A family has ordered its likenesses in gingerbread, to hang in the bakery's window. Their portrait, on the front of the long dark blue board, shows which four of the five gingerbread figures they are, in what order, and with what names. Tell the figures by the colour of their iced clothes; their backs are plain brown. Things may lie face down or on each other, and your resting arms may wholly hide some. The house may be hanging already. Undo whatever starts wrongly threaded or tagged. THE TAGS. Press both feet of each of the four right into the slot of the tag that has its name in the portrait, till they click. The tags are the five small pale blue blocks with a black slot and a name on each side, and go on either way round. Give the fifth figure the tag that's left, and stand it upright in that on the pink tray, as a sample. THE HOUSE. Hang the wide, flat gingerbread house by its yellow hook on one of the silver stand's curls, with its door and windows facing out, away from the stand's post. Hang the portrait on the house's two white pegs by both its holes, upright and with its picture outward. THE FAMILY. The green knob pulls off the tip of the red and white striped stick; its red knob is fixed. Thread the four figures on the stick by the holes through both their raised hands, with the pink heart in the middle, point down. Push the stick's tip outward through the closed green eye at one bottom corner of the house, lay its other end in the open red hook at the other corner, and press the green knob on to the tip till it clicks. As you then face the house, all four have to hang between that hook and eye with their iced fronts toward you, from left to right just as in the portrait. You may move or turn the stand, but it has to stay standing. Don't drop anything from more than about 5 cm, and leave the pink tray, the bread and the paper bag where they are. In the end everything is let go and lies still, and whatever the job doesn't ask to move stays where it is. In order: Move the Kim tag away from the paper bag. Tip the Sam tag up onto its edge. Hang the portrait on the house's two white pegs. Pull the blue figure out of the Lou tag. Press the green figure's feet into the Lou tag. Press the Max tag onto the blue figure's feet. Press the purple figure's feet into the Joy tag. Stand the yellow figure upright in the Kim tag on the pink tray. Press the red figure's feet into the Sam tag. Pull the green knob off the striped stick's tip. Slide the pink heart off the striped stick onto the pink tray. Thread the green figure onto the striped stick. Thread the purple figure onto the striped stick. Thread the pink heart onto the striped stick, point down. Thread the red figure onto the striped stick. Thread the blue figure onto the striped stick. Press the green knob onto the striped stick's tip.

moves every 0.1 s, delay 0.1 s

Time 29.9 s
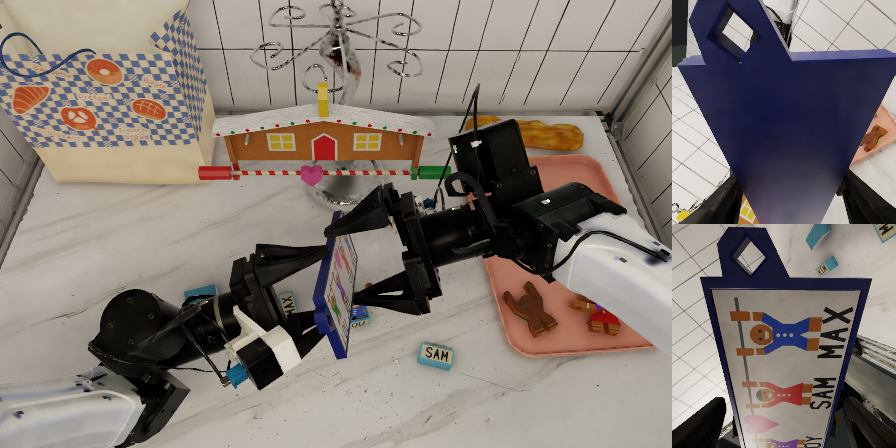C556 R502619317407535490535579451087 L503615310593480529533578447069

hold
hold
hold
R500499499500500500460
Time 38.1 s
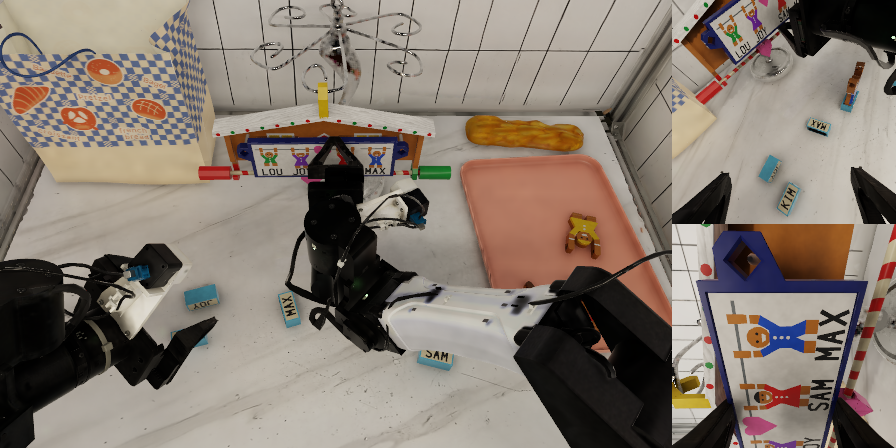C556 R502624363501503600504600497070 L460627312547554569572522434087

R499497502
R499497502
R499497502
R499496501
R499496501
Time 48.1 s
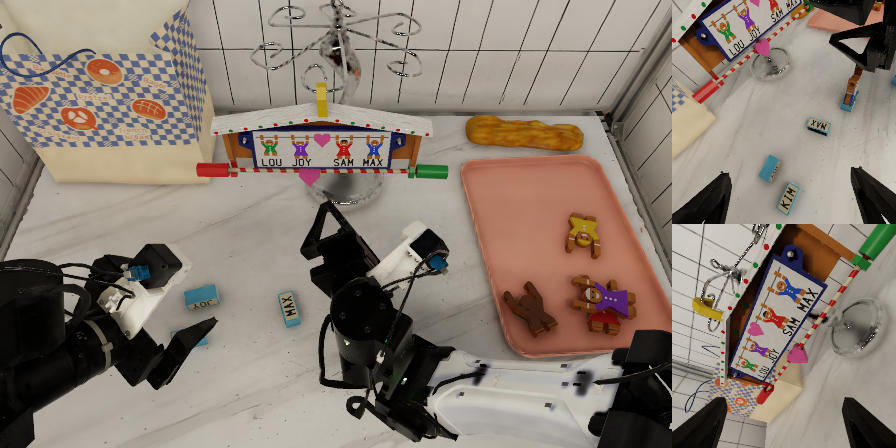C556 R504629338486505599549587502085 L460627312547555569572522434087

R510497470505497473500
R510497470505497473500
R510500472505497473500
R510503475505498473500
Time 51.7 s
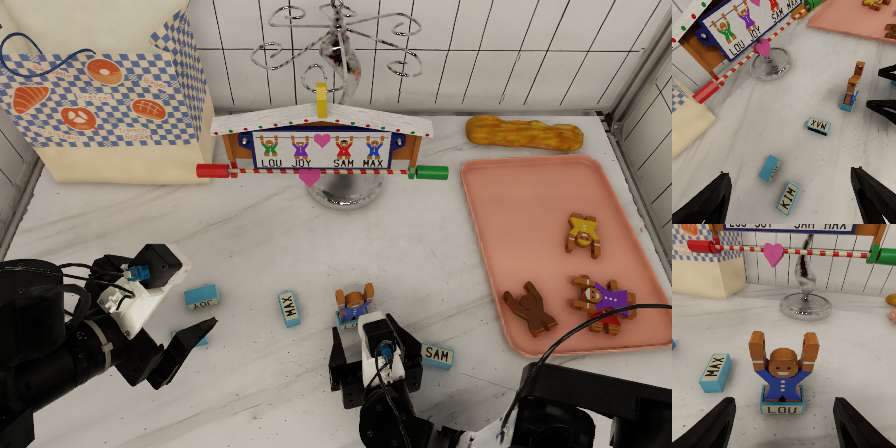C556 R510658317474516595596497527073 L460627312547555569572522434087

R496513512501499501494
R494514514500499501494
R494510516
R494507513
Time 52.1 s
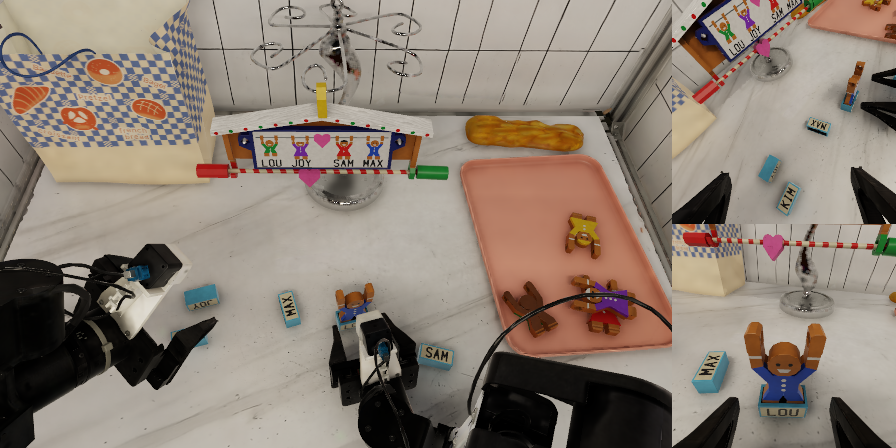C556 R509662320474516595596497527067 L460627312547555569572522434087

R495507510
R496507509500498500493
R497507510500498500493
R497506511
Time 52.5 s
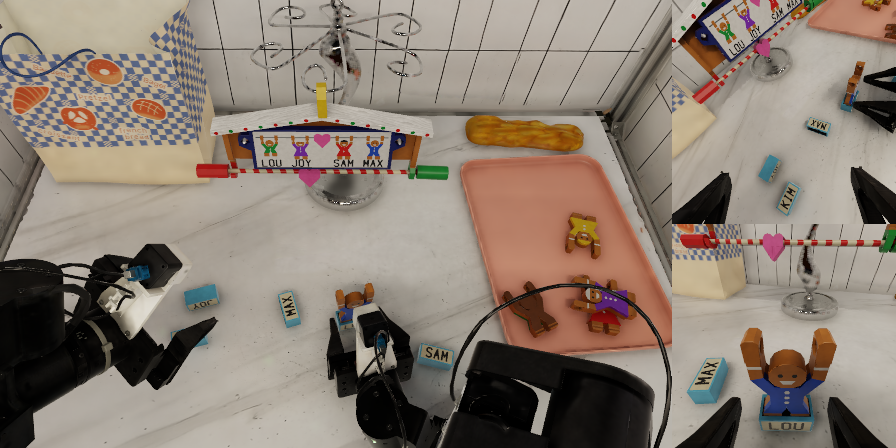C556 R508663323473515595596498528061 L460627312547555569572522434087

R496507511
R497506508
R498506505
R499506503
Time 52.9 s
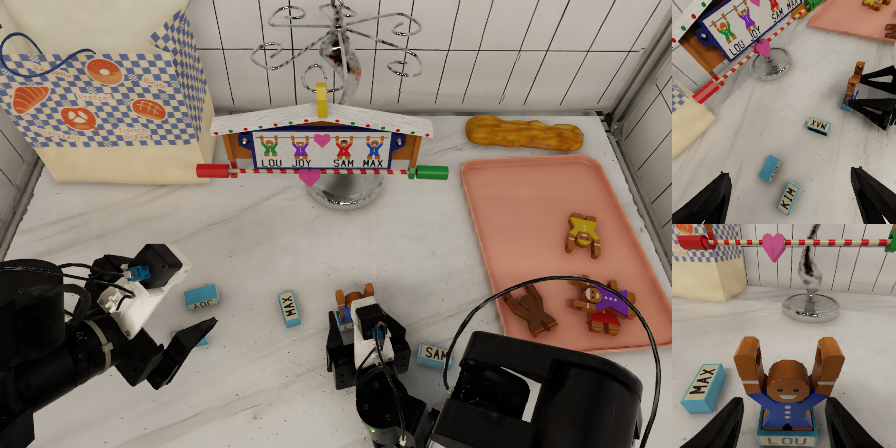C556 R507663325472514595596499528061 L460627312547555569572522434087

R500506503
R500506503
R500506503
R500505502
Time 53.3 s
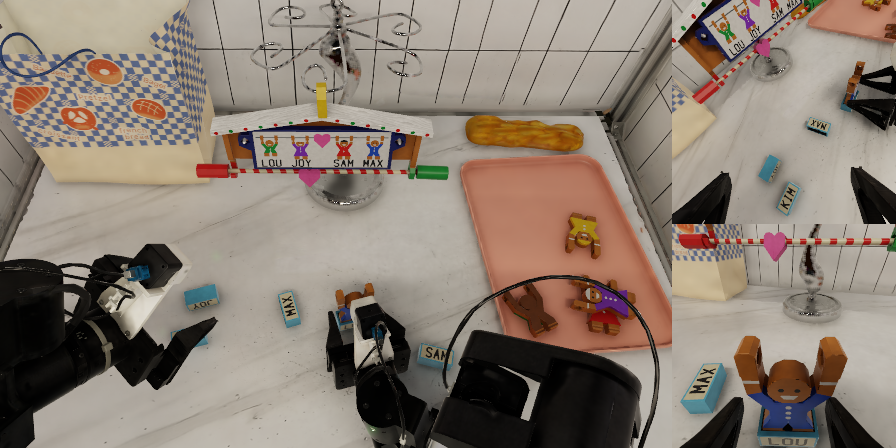C556 R507664325472514595596499529061 L460627312547555569572522434087

R500503501
hold
hold
hold
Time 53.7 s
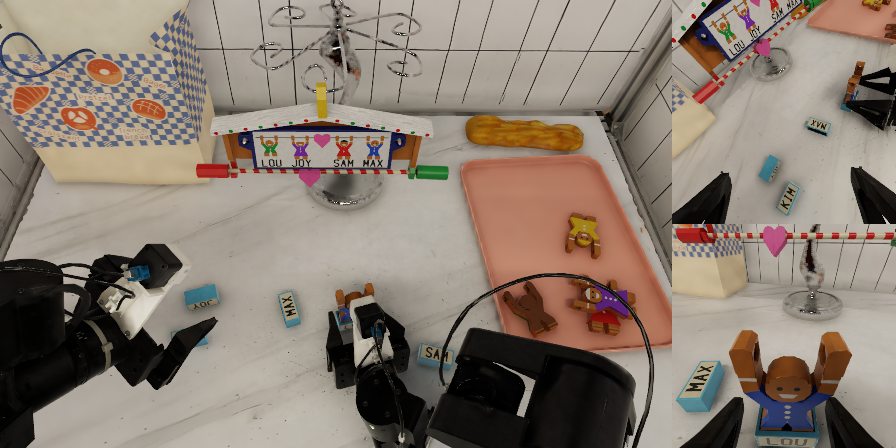C556 R507665325472515595596498529061 L460627312547555569572522434087

R500500500500500500460
R500500500500500500460
R500500500500501500460
R500500500500501500470
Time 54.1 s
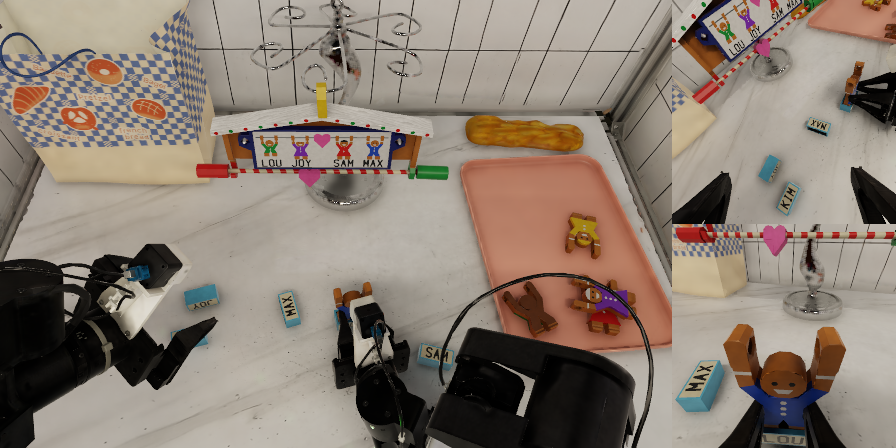C556 R507665325472515595596498529030 L460627312547555569572522434087

R500500500500501500471
R501500500500501500471
hold
R501496500 L502500500498501498500
R501492500 L504500499497502496500
R501481500499500500490 L507499498494503493500
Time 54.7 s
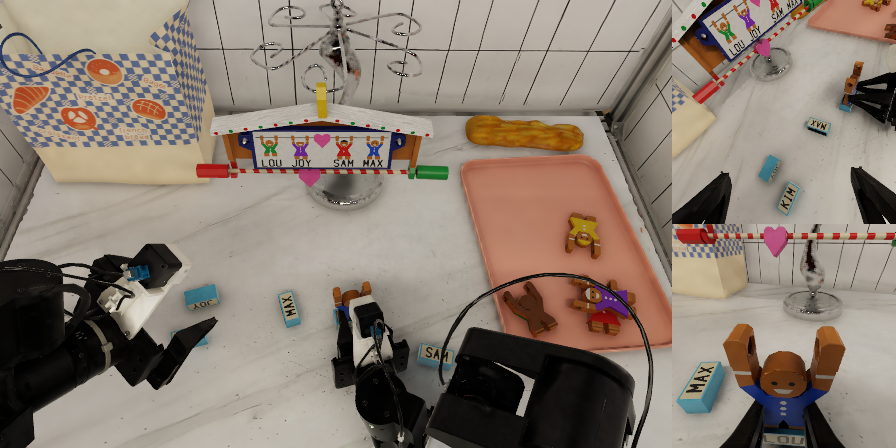C556 R507665325472516595596498529029 L460627312548554569572521433087

R500470500499499501490 L511498497493505490500
R499464498497495505490 L515498496490506487500
R499470495493490506490 L518495495489507484500
R499481492489484507490 L520492494489507482500
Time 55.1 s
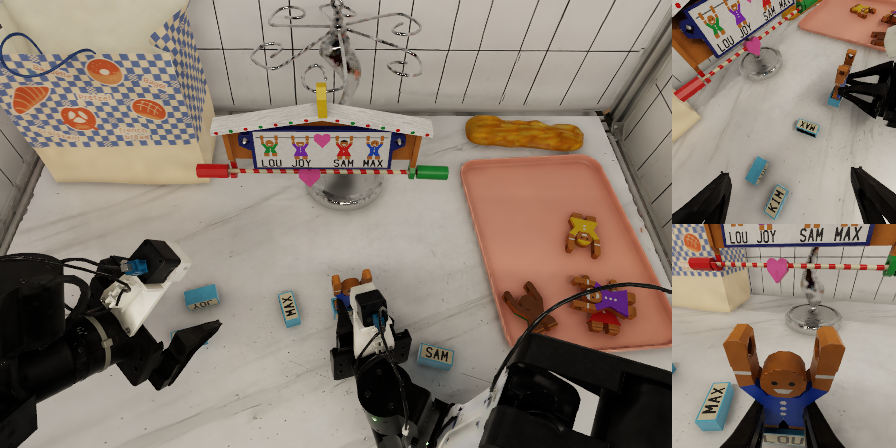C556 R506654326470513594595502530029 L462629312554556563571511430087

R497486489486480508490 L521489494489507481500
R493489487484477509490 L521486495490508481495
R490489484483475510490 L521485496490508480495
R489490482483474510490 L521484496491508480500
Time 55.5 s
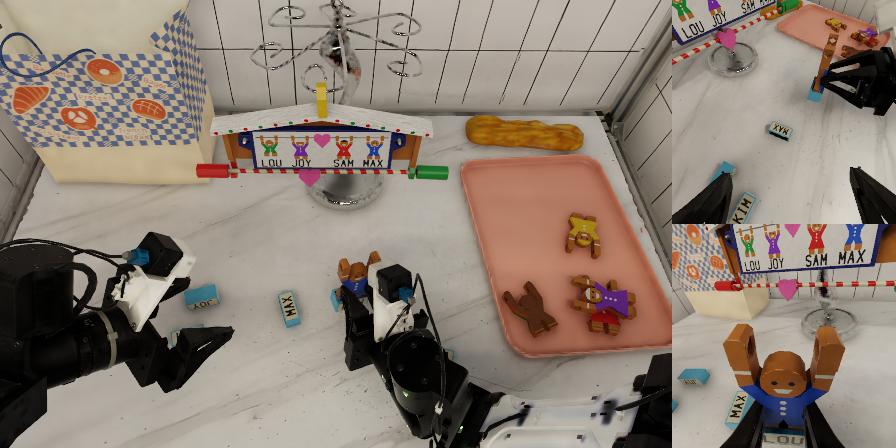C556 R507644325453518586588517545029 L467630310567555550566487426082

R489491480482474511490 L522483496492508480500
R488491479482473511490 L522485496491508480500
R487488479482473512490 L521488496490508481500
R486483479483472513490 L520491495489508481500
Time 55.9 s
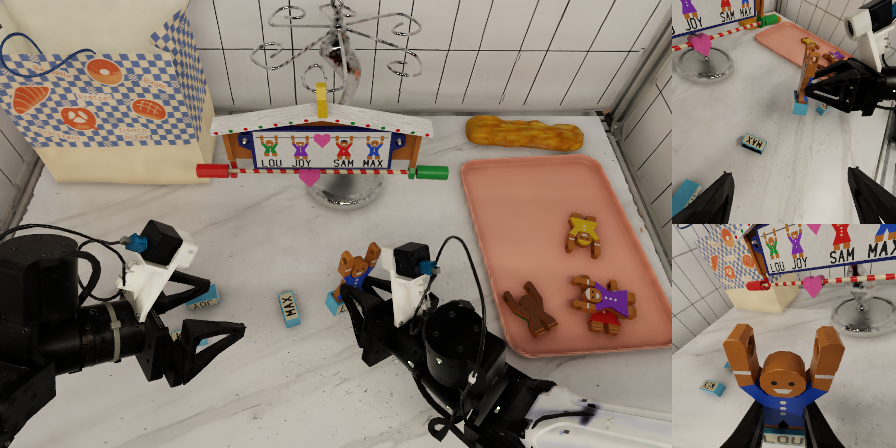C556 R506641323434524571575534557029 L472627309579546541558469425082

R485477479484472514490 L519493494489508481500
R486473478485472515490 L519494493488508481500
R486471476485472515490 L519492494489508481500
R487470475485472516490 L519491494489508481495
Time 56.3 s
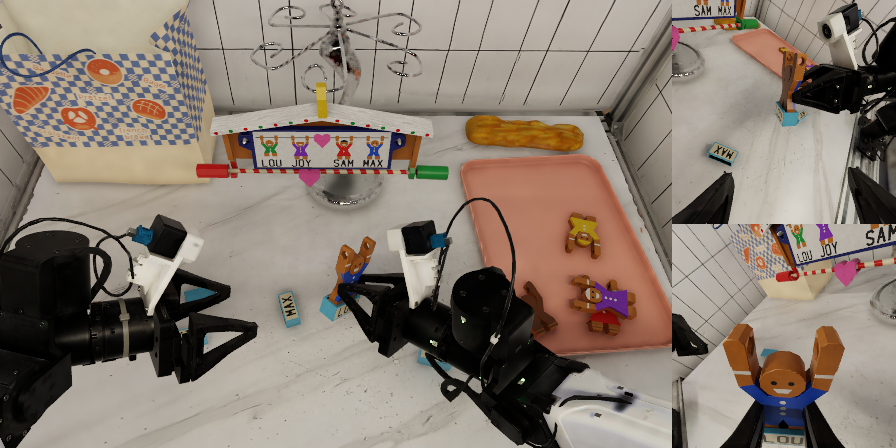C556 R504635321418524552556552564029 L477627308587537532547451427082

R488469475485472516490 L519491494489508481495
R490468476486473516490 L519490493489509481500
R491468476485473516490 L519489493490509481500
R491470477485473515490 L519488493491509481500
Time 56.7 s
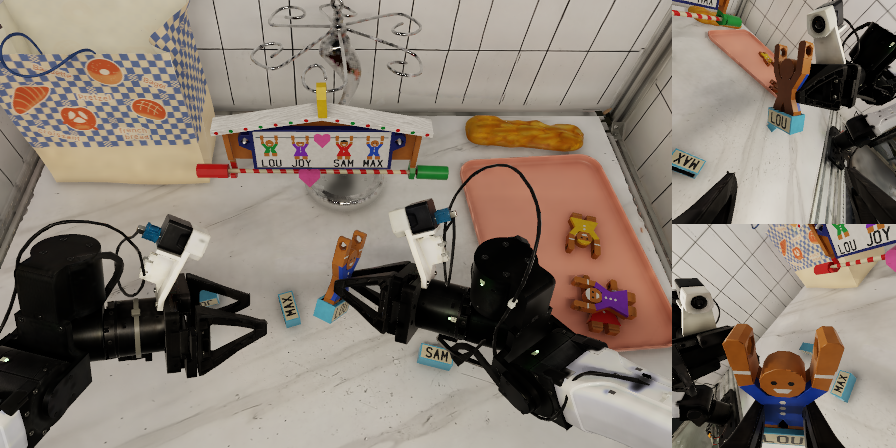C556 R502628318407517533536566566029 L480627308593527524536436432078

R492472478486474514490 L518487493492508482500
R494474481491479512490 L514486495495507486500
R496475483494482511490 L513484495496507486500
R498477485495485509490 L513485495496506486500
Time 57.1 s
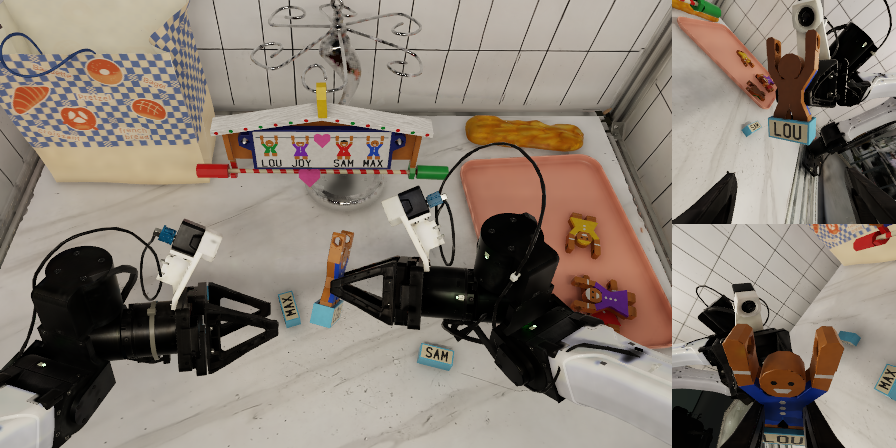C556 R501624314401510513516579560029 L485627307597514517522425438078

R498479488497488508490 L512489494496506487500
R499482491499491506490 L511489494496506488495
R499486493501494504490 L510486495497505488495
R500488495502495503490 L509486494498505489500
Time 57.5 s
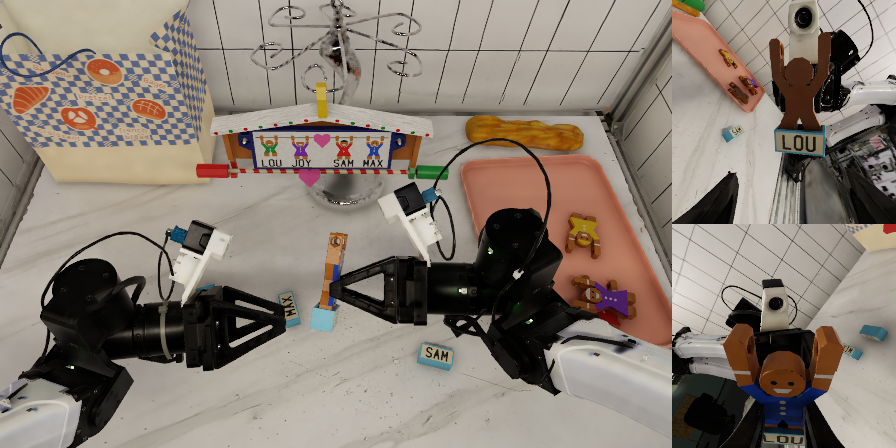C556 R500621312400504504506583556029 L488627307599505512511418444075

R500489496502497502490 L508488493498504489500
R501490497502497502490 L508488494498504489500
R501492498502498502490 L505490495499503492500
R501494498 L503490496501502494500
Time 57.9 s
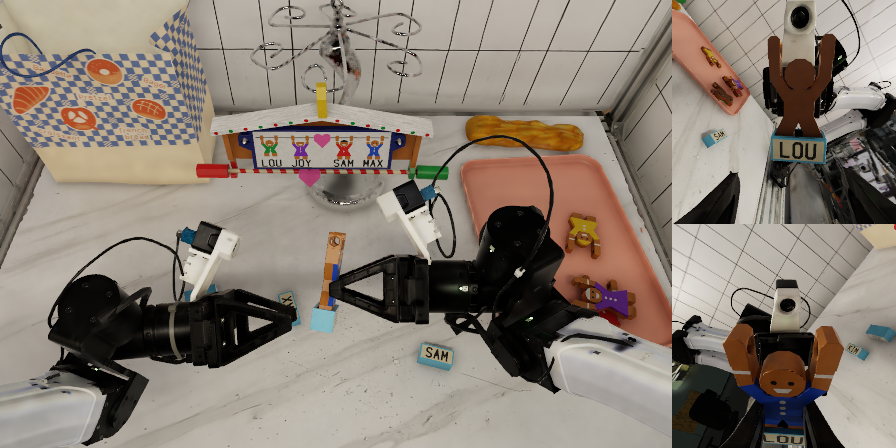C556 R500619311400503502503582556029 L490626306600496509501414448074

R500496499 L501490495503501496500
R500497499 L501494496502501498500
L501499497
L502500497
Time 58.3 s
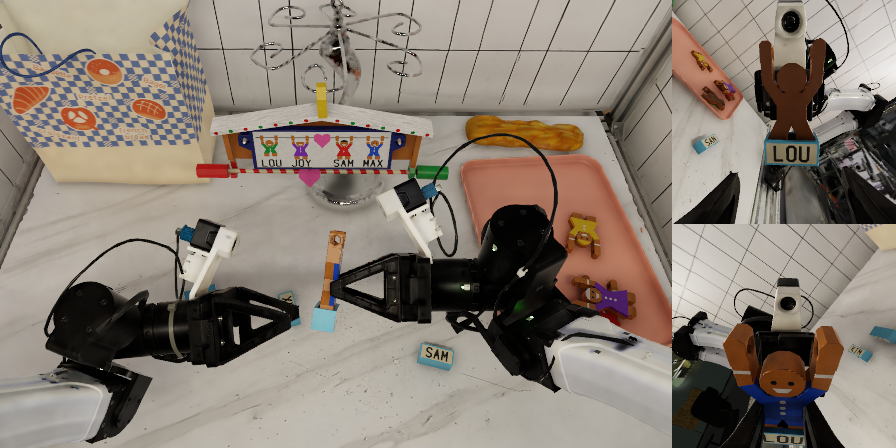C556 R500618311400502501502582557029 L490623306599493508498415447074

L501500497
L501501498
hold
hold
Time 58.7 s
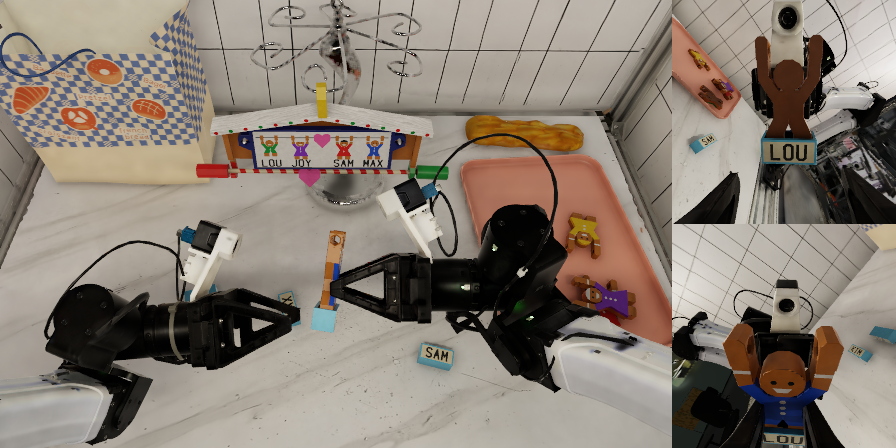C556 R500618311400502501502582557029 L491623305599492507497415447074

hold
hold
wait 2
L507500501501501499500
L513498501502502498500
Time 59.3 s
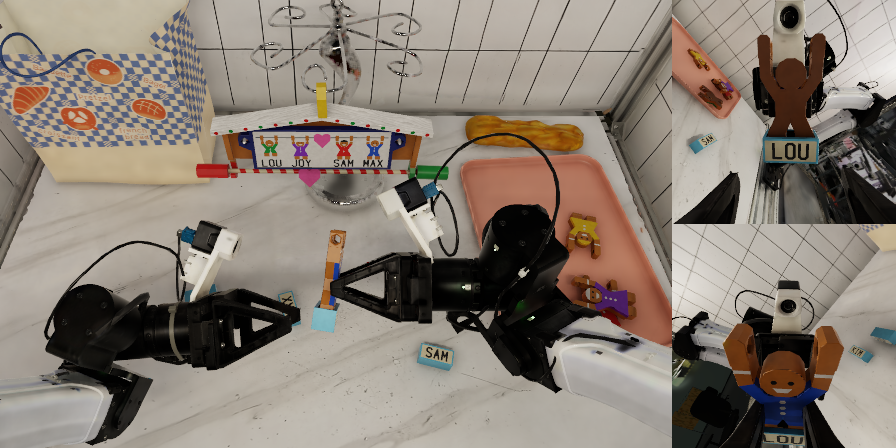C556 R500618311400502501502582558029 L491623305599492506497415447074

L511497502
L511491506503500498500
L511488508504498497500
L512489508504498498500
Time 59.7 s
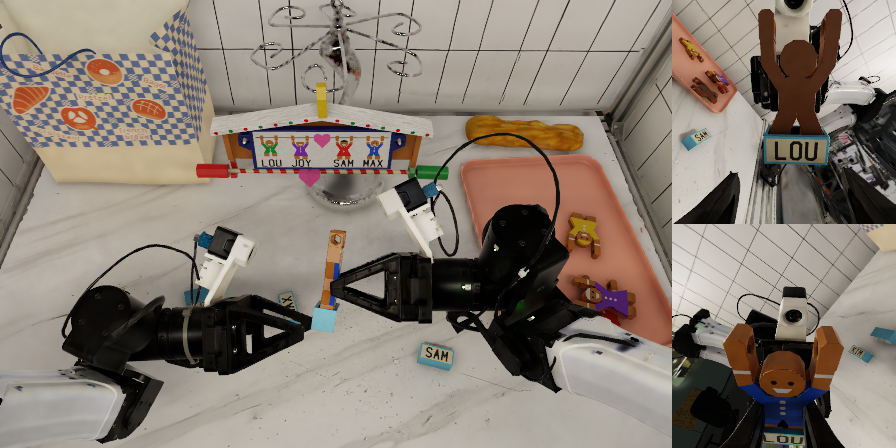C556 R500618311400502501502582558029 L494625303600492502495415448074

L511493508503498498500
L509493509503497498500
L509494509503497499500
L509493508503497499500
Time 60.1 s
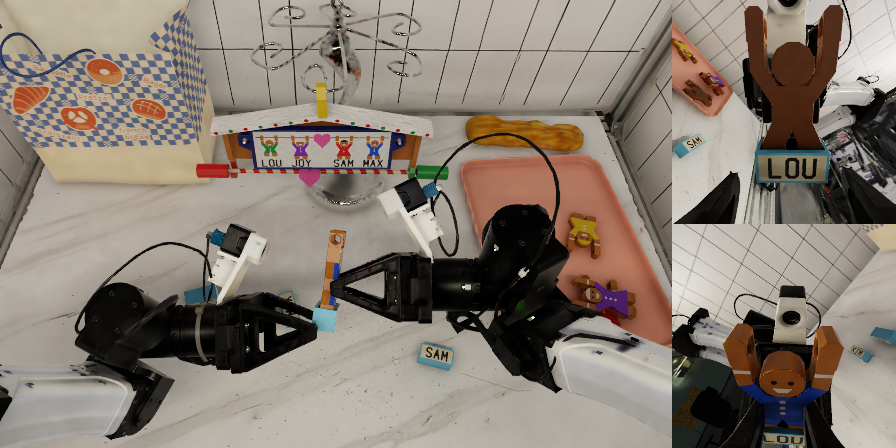C556 R500618311400502501502582558029 L498624303600491501493415447074

L509493508503497499500
L506494509502497499500
L504495509502497499500
L502496509502497500500
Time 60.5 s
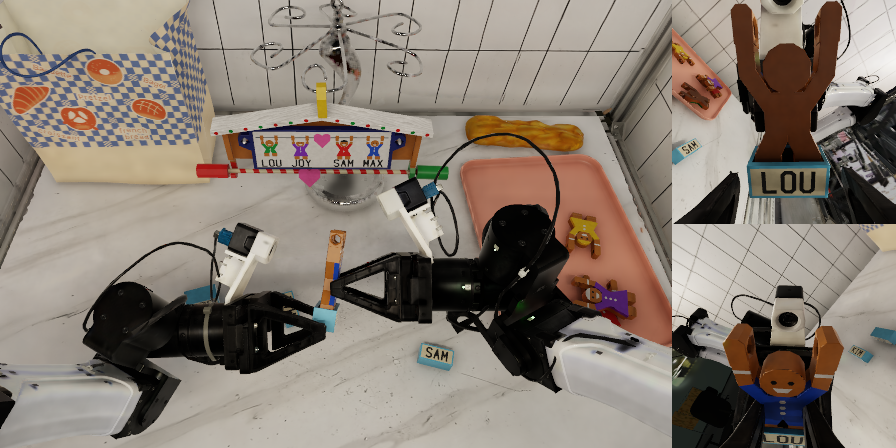C556 R500618311400502501502582558029 L500623303600491501493416446074

L502496508502497500500
L502496508502498500500
L502495507502498499500
L501495506
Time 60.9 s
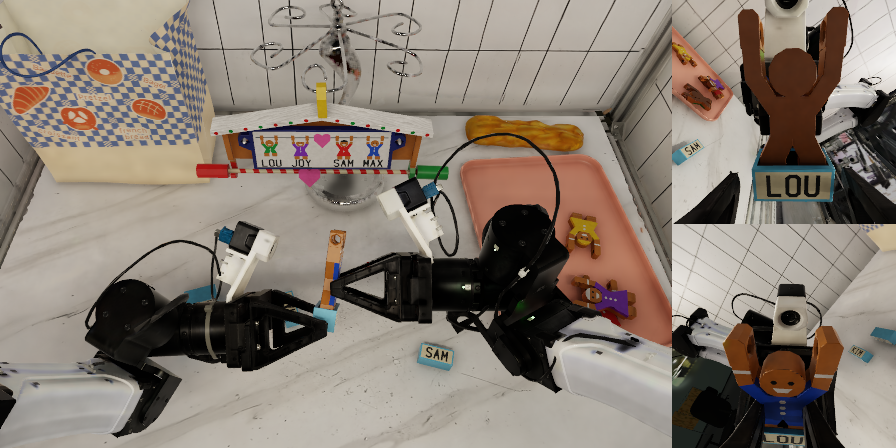C556 R500618311400502501502582558029 L500623304600491502493416446074

L500498503
hold
hold
hold
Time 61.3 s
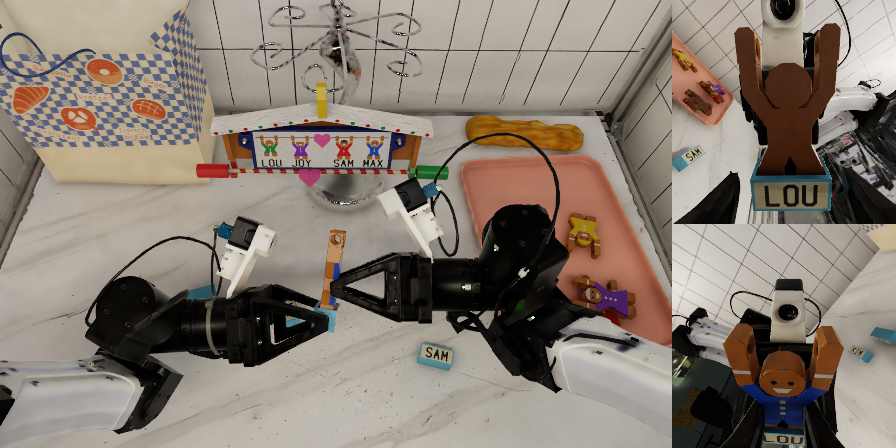C556 R500618311400502501502582558029 L500622305599490503493417445074

hold
L500500501500500500460
L500500500500500500460
L500500500500500500460
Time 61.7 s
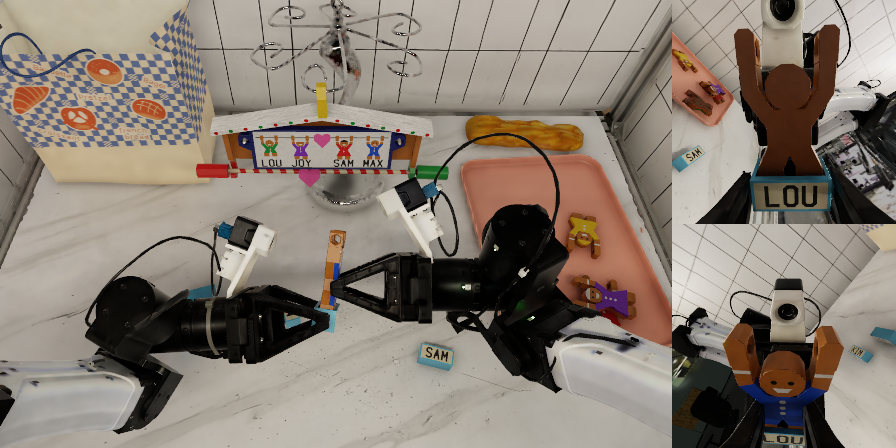C556 R500618311400502501502582558029 L500622305599490503493417445051

L500500500500500500460
L500501500500500500460
L500500500500500500460
hold
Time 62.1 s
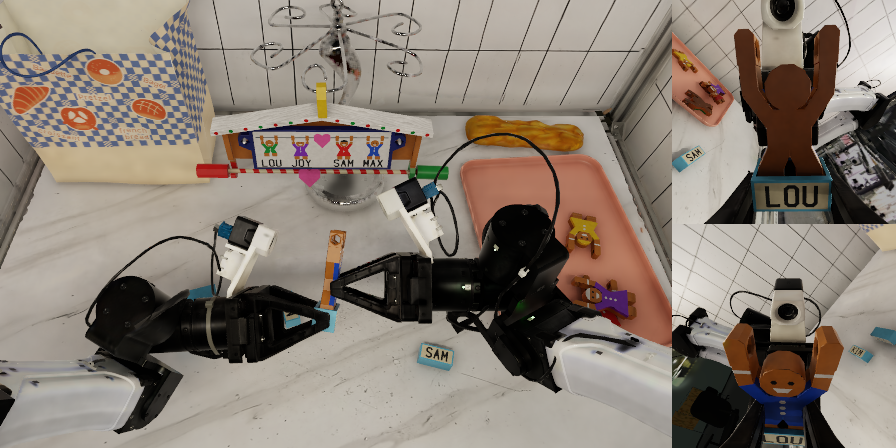C556 R500618311400502501502582558029 L500622305599490503493417445047

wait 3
R500500501 L500501499
R500499502 L500502498500501501490
R501498504 L499503496500503502490
R501497506 L499505494500505503490
R501495508 L499506491501506504490
R501493509 L499507489500508505490
R501493511 L498508486500509506490
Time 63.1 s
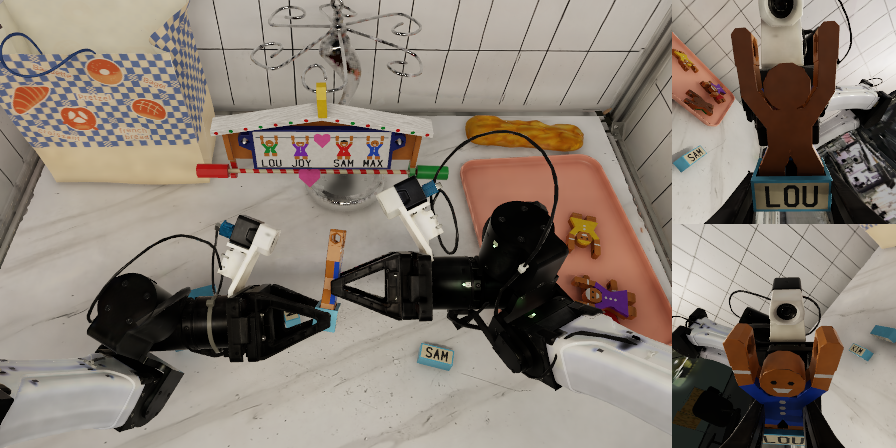C556 R500618311400503500502583556029 L501622305600491502494418444047

R502492513 L498510485499510506490
R502492513503501501490 L498512484498510506490
R502494512 L498511485497509506490
R500502507 L497506489499506504490
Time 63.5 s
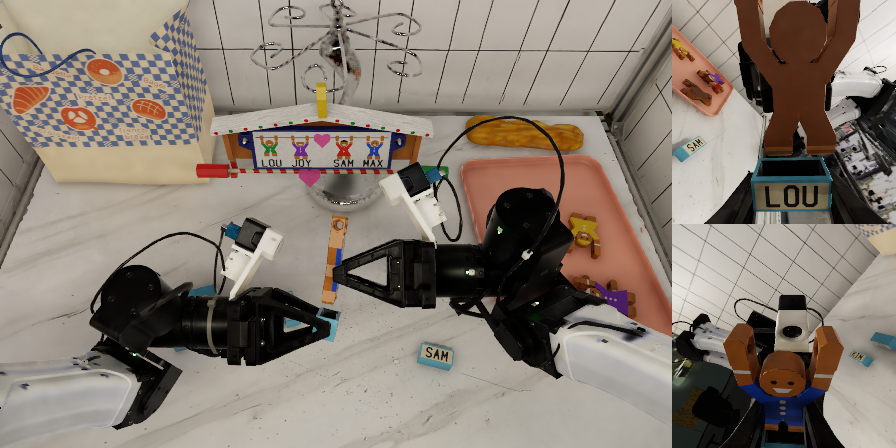C556 R501614313400501500501581558029 L501624303600495496494417444047

R500506505 L497502492500504502490
R500507504 L498499494501503500490
R500506503 L498498495
R500506503 L498498495
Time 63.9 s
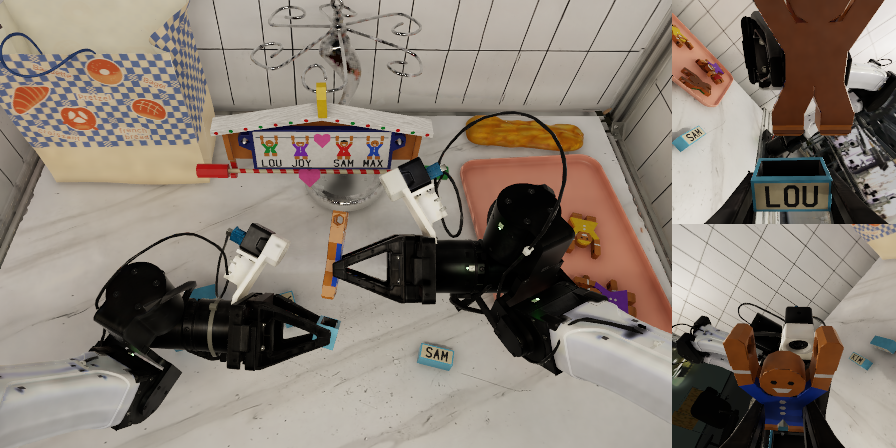C556 R501614314400501501501581558029 L501626302600498493495416446047

R500506503 L498498495
R500505503 L498498496
R500503502 L498498497
L498498498
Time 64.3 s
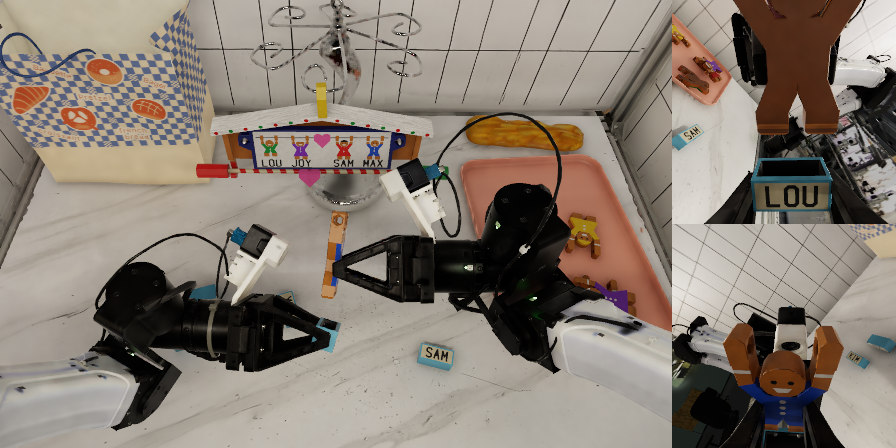C556 R501615315400502501502582558029 L501626301600498492494416445047

L498498498
L499499499
hold
hold
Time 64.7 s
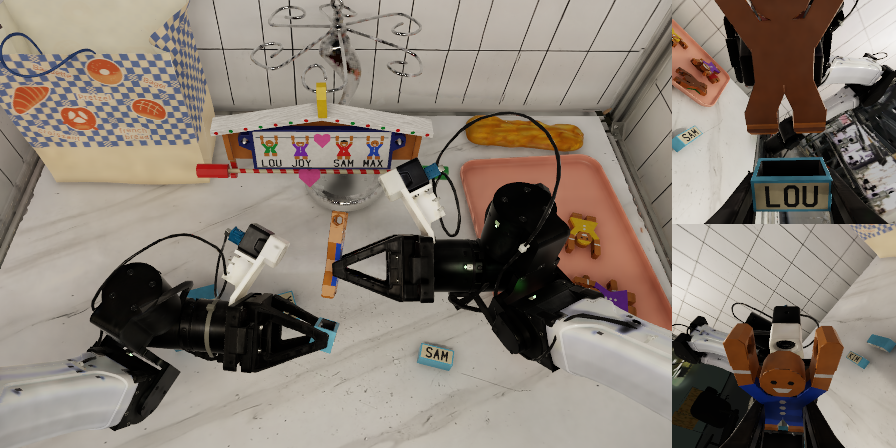C556 R501615315400502500502582558029 L500625301600497491493417444047

hold
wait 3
R500503498498501497490 L496501501500499503490
R500507497497503494490 L492502502500498506490
R499515494493505488490 L483504504500496513490
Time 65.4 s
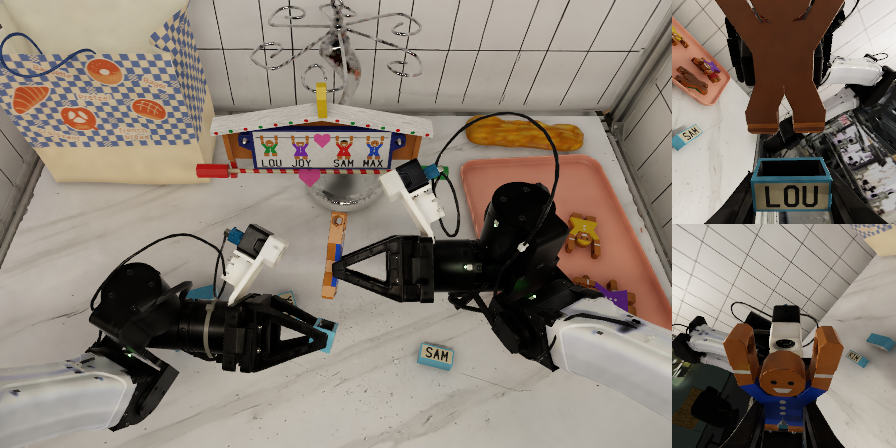C556 R501617315400504500503583556029 L499624301600499493495417444047

R499519491491507483490 L476508505500494519490
R498523490489509479490 L472513507499494523490
R498528488488510477490 L469520506497494526490
R500535488486511475490 L466527504494493529490
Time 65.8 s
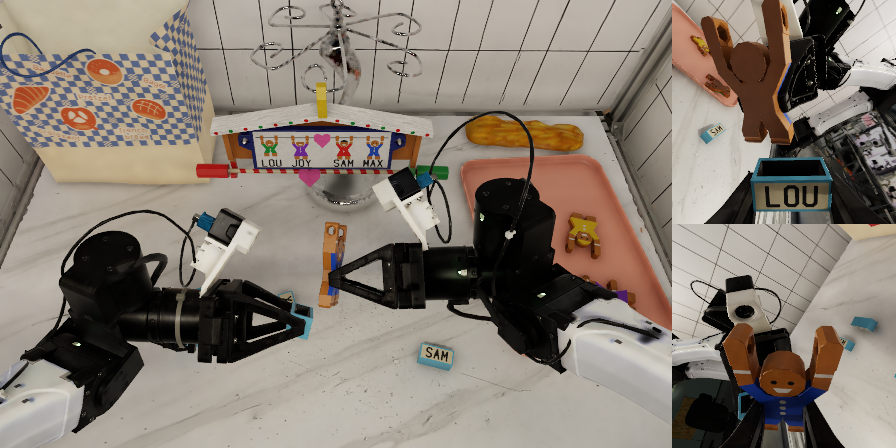C556 R500620313402517505518585550029 L493621304599510500508421439047

R502538488486511473490 L462528502494492531490
R503537489486512473490 L459524499495492532490
R504534489487512473490 L459522496496492532490
R505535489487512473490 L460522493496493531490
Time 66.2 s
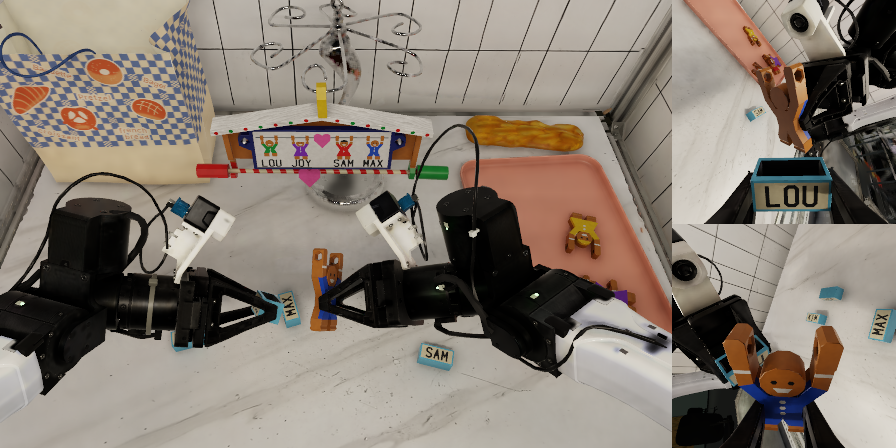C556 R498629310409541509541583536029 L483625309593535511534425443047

R506536489486512473490 L461522492496494530490
R506538489485513472490 L461518495496494529490
R507540488484513472490 L461514497498494529490
R508539488484513472490 L461512498498494529490
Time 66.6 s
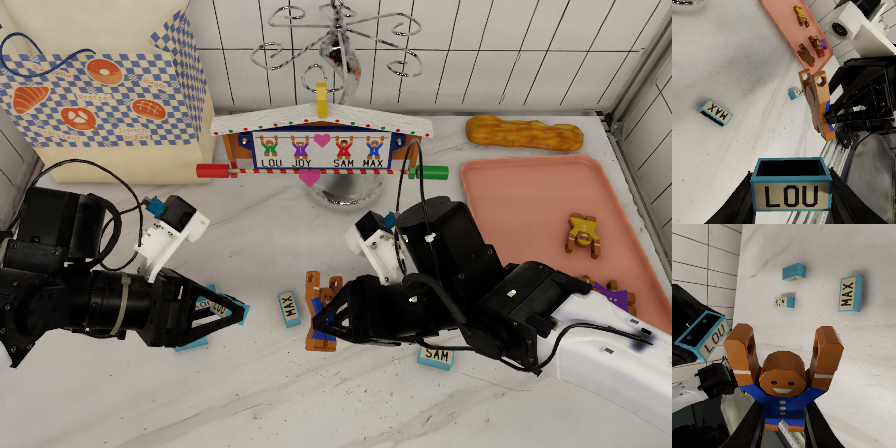C556 R497639306425565509566572521029 L470630310577561520561439449047

R509537488485513472490 L461513499498494529490
R510536487485513472490 L465511499497494524490
R510535485485513472490 L471509498497495520490
R511535485485513472490 L481507496497498514490
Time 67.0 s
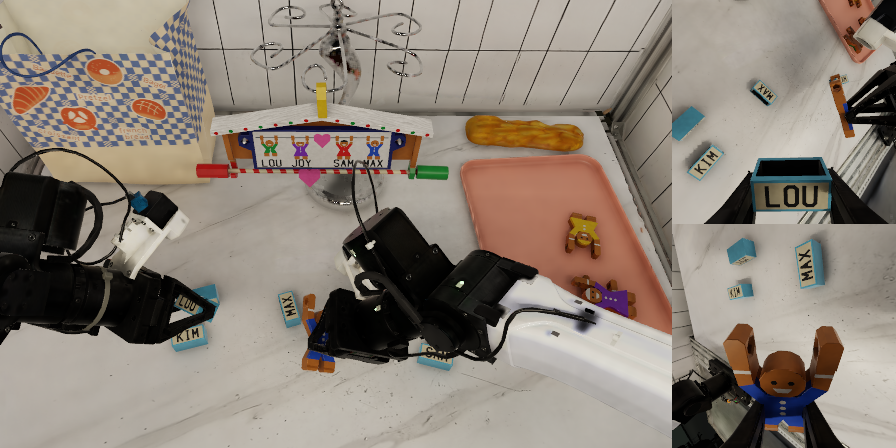C556 R496649304444583505583556506029 L461633312559577525577456454047

R512535484486513471490 L489504496497500509490
R513534483486513471490 L494501496497501505490
R515533482486513471490 L497500496498501503490
R516532482486513471490 L498499497498501502490
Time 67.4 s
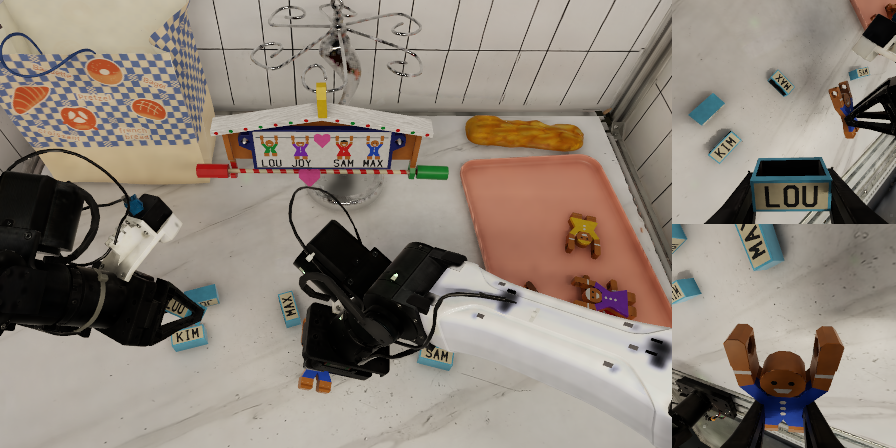C556 R495658300465594497593535492029 L458634311554580525580460456047

R517531482487512471490 L498499497498501502490
R517530484490510476490 L499498497
R517527486493507481490 L500499498
R518522488495506485490 L500500498
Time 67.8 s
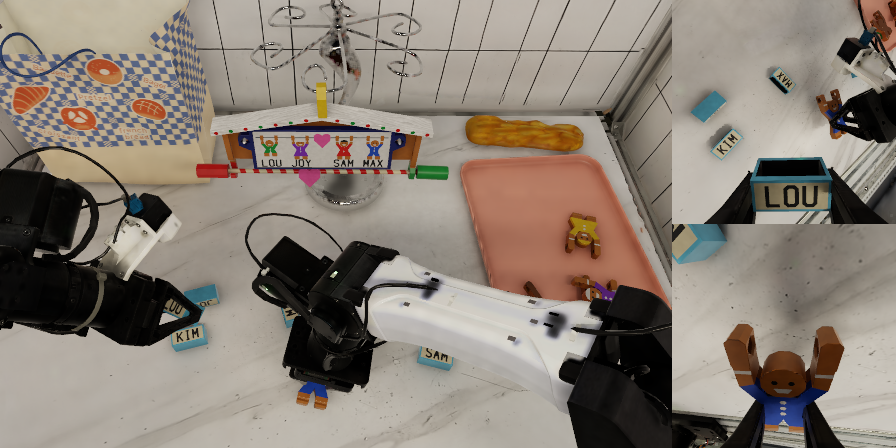C556 R496666298481598490597517482029 L458633311553581524581461456047

R515518491497504489490
R512515492498503491490
R512515492499502492490
R511516493499501493490
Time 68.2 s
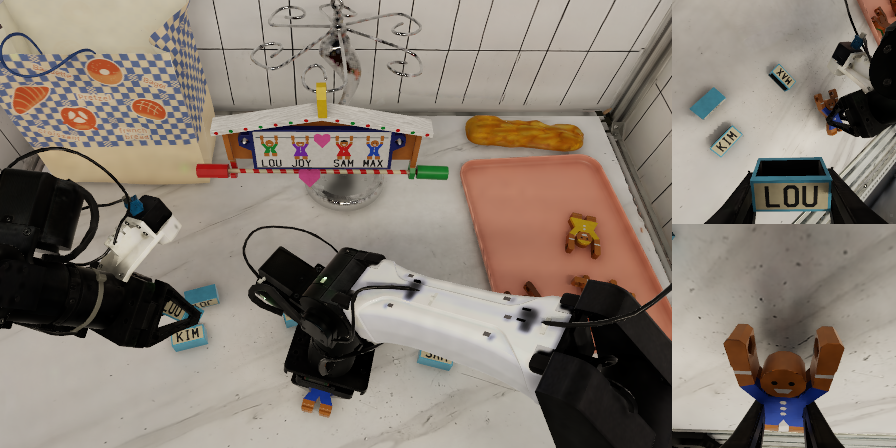C556 R497670297486598488597511479029 L458634310553582523581461456047

R512516493499501493490
R512517492499501493490
R513517492499501493490
R513515492499501493490
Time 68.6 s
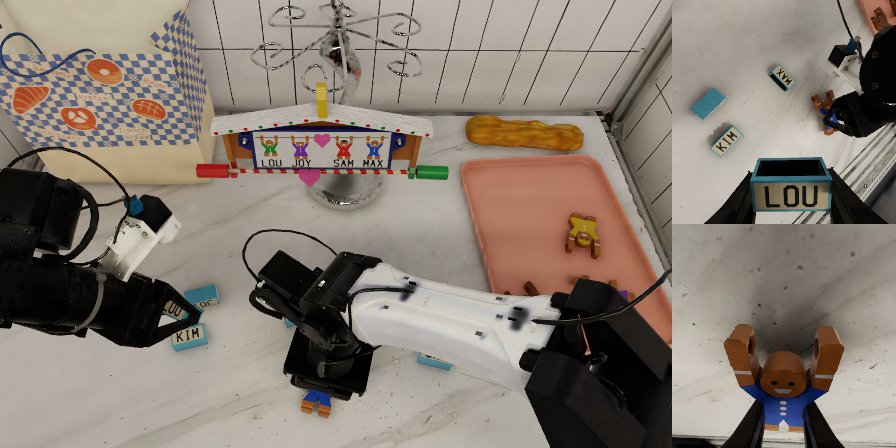C556 R497673297486598488597511479029 L458634310553582523581461456047

R512512492499501493490
R512510492499501493490
R513510492499501493490
R513509492499501493490
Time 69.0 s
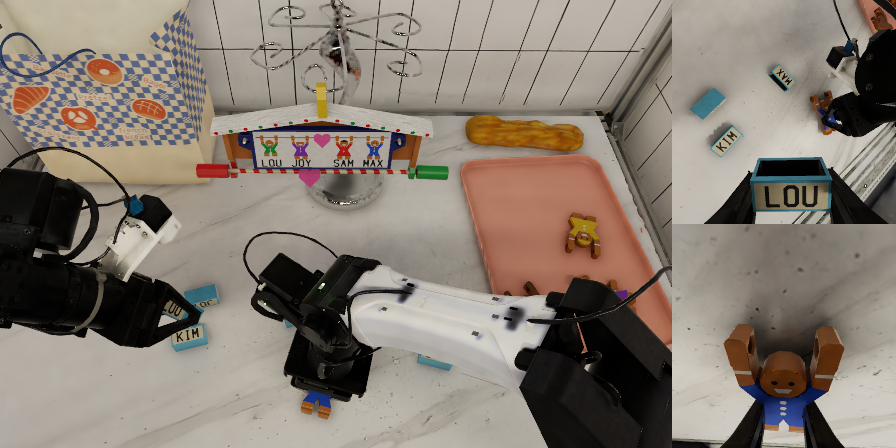C556 R497673297486598488597511479029 L458634310553582523581461456047

R513509492499501493490
R511508493499500494490
R509505495499500495490
R507502497499500496490
